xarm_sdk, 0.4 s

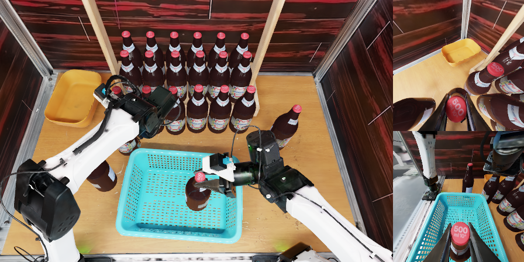R 205 -43 222, 0 94 -34, 100 0 0, 29. L 396 203 219, 50 66 -56, 80 -60 2, 29. Camera -7 -12 867, 48 -4 -88, -1 -100 3
right.set_servo_cartesian([205.4, -42.7, 222.1, 179.8, -70.0, 90.1])
right.set_gripper_position(259)
left.set_servo_cartesian([395.7, 203.0, 218.7, 178.1, -55.9, 54.7])
left.set_gripper_position(260)

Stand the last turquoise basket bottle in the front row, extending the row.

right.set_servo_cartesian([209.7, -40.8, 247.5, 174.1, -71.0, 90.9])
right.set_gripper_position(0)
left.set_servo_cartesian([395.4, 201.2, 215.1, 179.0, -54.8, 53.7])
left.set_gripper_position(0)
